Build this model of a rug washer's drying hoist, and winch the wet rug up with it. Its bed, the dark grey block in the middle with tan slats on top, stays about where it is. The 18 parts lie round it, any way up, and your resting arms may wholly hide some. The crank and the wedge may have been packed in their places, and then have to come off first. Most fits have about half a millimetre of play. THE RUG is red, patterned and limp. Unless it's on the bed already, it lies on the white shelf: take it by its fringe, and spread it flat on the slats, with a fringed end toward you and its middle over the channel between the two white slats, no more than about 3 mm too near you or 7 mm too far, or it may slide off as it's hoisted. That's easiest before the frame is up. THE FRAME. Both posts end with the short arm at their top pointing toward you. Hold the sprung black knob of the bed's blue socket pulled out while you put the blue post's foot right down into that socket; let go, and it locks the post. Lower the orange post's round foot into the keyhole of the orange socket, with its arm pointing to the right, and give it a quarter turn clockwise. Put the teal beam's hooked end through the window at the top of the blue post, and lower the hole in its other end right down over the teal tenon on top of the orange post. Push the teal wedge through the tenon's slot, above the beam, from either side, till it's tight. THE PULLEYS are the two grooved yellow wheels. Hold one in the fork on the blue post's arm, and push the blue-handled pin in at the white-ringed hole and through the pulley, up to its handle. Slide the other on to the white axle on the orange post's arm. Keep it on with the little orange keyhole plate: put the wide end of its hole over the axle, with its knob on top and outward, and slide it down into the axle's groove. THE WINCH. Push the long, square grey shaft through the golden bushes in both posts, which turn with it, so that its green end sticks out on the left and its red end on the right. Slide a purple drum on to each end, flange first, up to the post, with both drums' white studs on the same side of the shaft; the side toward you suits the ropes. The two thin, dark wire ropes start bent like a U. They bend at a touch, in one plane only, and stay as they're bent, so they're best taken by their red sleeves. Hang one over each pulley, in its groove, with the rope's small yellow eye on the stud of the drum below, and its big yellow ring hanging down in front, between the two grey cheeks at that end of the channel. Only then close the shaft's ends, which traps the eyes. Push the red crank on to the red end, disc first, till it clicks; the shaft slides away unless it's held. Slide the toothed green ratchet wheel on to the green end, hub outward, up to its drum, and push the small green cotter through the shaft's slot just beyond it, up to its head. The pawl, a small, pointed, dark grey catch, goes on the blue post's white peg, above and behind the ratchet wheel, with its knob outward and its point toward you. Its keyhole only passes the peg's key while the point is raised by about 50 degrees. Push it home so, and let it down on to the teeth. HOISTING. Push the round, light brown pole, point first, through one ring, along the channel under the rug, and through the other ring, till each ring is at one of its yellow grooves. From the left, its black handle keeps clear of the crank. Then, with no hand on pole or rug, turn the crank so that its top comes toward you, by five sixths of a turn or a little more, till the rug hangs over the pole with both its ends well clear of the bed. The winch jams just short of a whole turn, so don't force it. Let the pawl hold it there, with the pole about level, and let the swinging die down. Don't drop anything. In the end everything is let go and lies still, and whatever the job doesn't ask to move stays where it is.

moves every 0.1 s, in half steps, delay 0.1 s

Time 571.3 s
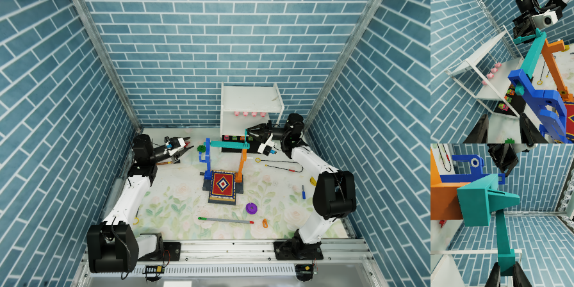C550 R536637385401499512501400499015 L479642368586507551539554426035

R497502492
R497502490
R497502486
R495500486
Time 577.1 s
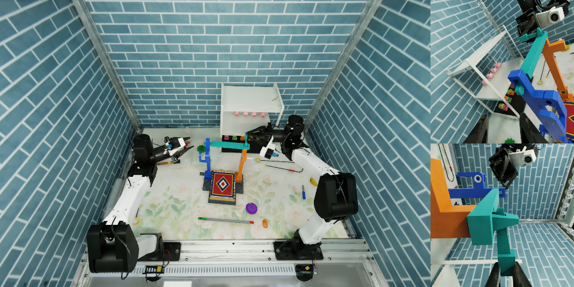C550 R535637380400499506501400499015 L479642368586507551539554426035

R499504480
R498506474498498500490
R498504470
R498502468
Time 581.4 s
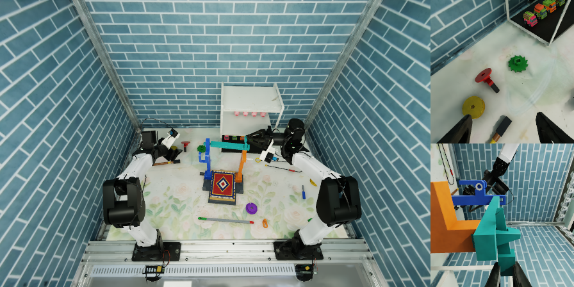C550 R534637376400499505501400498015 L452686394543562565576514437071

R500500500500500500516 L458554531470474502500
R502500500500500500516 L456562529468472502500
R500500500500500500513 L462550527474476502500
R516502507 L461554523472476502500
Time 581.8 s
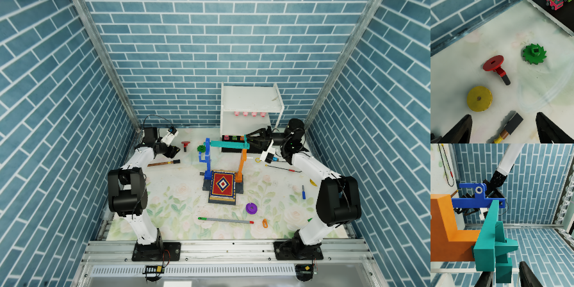C550 R534637375400498502502400496030 L447693400534571561583508444071

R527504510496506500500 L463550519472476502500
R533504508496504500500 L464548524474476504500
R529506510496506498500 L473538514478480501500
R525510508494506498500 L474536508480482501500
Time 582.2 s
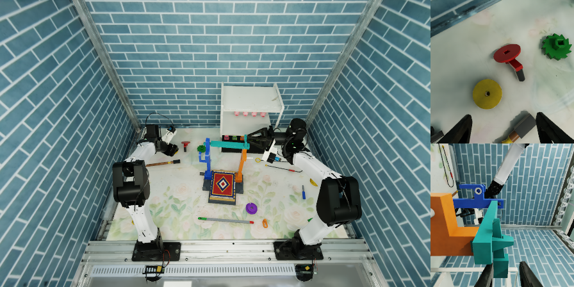C550 R536636374400498501502400495030 L442700404526579556587505452071

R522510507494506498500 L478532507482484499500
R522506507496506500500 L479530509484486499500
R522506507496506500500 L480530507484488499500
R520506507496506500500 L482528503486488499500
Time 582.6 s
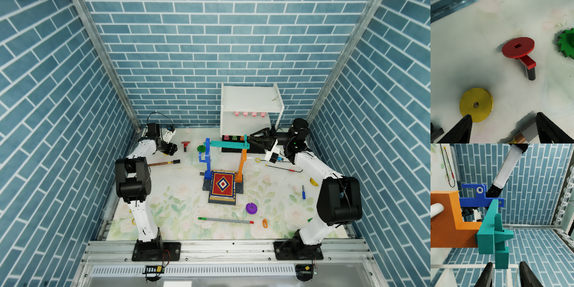C550 R538636375400498501502400495030 L440704406522583552590503457071

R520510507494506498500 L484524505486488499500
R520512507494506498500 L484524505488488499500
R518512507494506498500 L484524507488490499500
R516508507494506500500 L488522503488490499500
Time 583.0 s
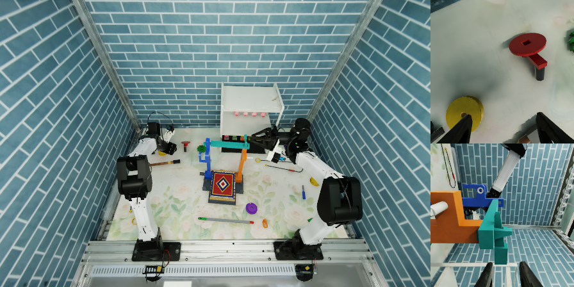C550 R540636374400498500502400495030 L438706407519585549592503460071

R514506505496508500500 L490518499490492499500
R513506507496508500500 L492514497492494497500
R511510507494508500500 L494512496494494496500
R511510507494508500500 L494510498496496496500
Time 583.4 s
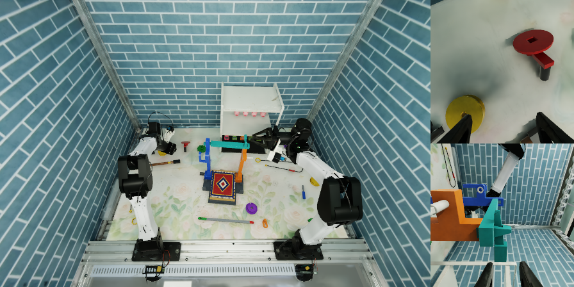C550 R541636374400498500502400495030 L437707407518586547592502461071

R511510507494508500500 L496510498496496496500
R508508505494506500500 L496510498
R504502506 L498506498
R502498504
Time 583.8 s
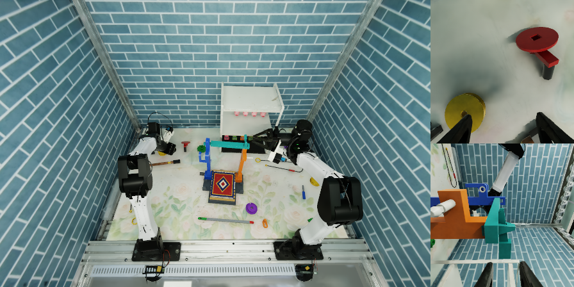C550 R542637375400498501502400497030 L436708407518587546593501463071

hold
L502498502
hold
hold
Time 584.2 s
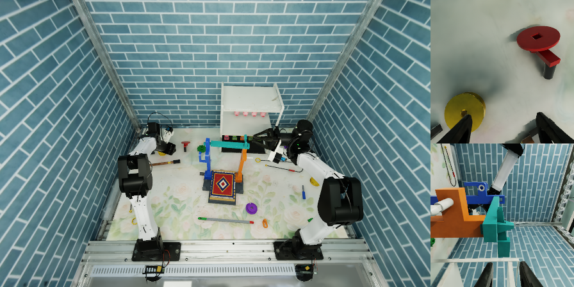C550 R542637375400498503502400498030 L436708407518587546593500464071

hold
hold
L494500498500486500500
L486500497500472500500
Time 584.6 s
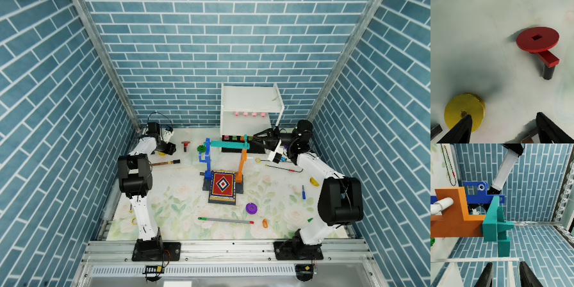C550 R542637375400498503502400498030 L437708407518587546593500464071

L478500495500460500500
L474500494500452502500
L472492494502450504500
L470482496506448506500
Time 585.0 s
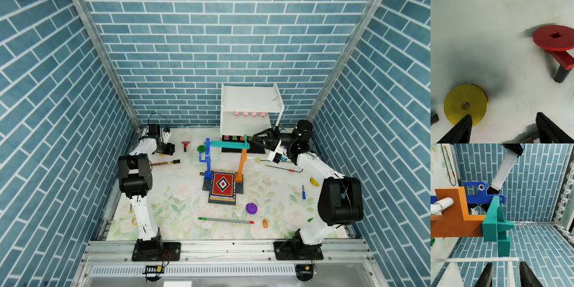C550 R542637375400498503502400498030 L434711406512588545598497481071

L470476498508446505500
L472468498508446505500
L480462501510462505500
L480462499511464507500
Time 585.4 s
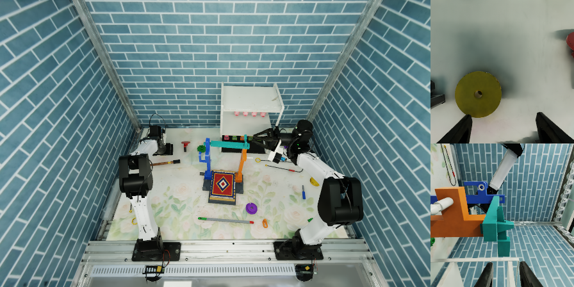C550 R542637375400498503502400498030 L431713405501589545600497505071

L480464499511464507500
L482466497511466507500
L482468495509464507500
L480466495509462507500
